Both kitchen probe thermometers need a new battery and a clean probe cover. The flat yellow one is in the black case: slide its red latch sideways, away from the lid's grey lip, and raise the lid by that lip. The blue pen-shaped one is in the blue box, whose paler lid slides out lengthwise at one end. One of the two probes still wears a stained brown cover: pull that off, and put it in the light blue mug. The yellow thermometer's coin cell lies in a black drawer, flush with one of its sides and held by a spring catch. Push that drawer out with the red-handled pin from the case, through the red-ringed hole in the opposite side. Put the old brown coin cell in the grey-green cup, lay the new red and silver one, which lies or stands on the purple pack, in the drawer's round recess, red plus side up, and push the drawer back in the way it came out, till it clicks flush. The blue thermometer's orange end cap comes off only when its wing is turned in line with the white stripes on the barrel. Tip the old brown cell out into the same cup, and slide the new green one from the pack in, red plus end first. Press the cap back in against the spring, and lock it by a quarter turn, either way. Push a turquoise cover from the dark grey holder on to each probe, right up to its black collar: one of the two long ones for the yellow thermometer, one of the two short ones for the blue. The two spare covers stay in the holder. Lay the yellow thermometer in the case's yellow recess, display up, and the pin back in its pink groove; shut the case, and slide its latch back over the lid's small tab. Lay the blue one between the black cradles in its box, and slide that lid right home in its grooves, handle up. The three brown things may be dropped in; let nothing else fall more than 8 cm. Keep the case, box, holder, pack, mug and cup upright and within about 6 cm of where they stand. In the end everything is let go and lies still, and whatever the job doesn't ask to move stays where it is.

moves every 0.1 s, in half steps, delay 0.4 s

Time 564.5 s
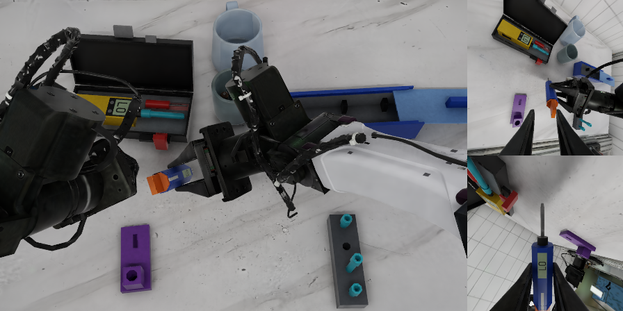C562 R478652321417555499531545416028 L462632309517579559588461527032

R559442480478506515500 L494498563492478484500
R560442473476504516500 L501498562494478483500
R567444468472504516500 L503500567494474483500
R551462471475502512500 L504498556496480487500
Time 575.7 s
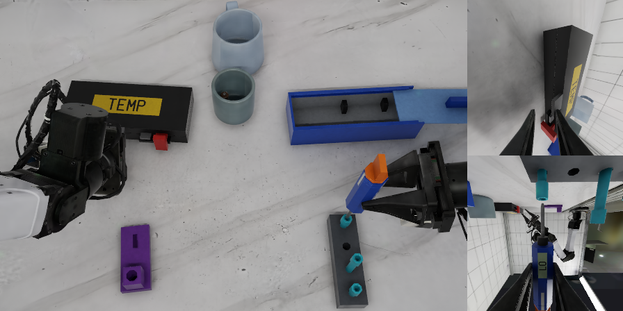C562 R541639309403522501498497400028 L456671342503572569506431572030

R500520504 L560488505499490503500
R500522504 L550492503499492503500
R502534504 L555488503500494500506
R501548502506498495500 L548488503500492500506
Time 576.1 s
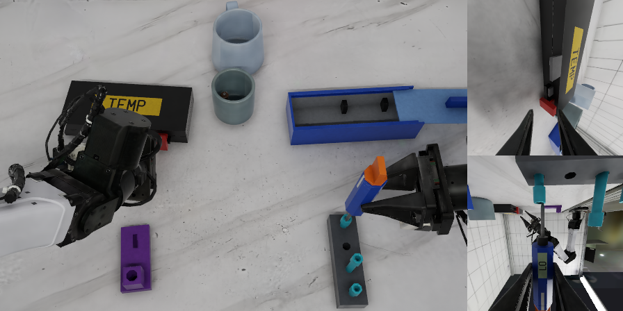C562 R541640308402522501498496400028 L468668339505572569507430572035

R500556500505496493500 L532488507499492503500
R500554500505496493500 L518490505
R501544502505496493500 L497494517499494503500
R500542500505498496500 L493496528
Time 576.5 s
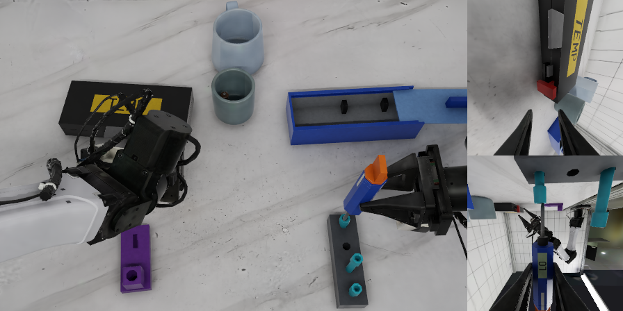C562 R541641309402519502497495400028 L479668338504572569507431572039

R501538502505498496500 L495496540
R500538500505498496500 L493494546
R501528502505498496500 L495494545
R500522500505498496500 L498494543
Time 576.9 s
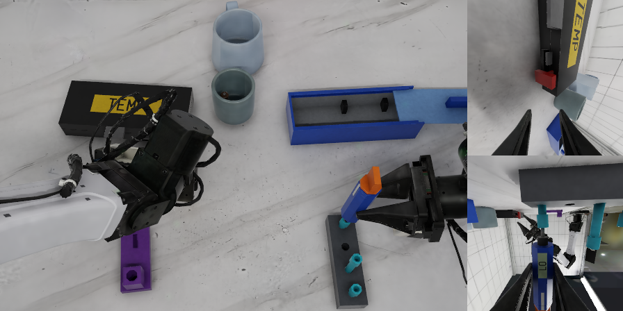C562 R541648309402521502497496400028 L483668339503572569506431572040

R500522500504496494500 L500492533
R499522498504496494500 L501490521
R500522500505496493500 L502490514
R501522497505496493500 L503490512
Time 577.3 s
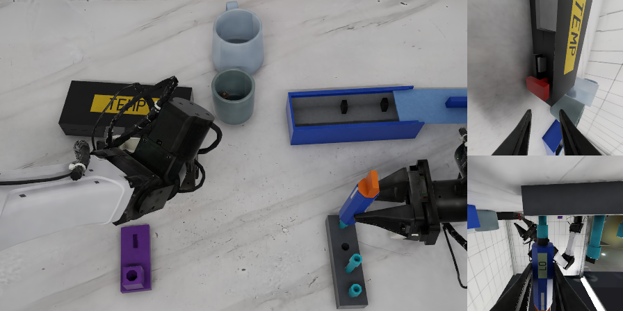C562 R541651309402520503496496400028 L482669344501572569504431572040

R501510497505496493500 L503490512
R501500497507496492500 L502490513
R501490497507496492500 L500492509
R501480497507496492500 L499498503
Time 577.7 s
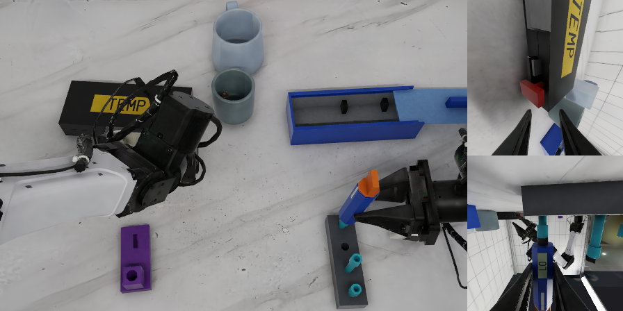C562 R541651309402519503496495400028 L482669346500572569504431572040

R501470497507496492500
R500460500508496494500
R498452501507498497500
R498448501505498497500
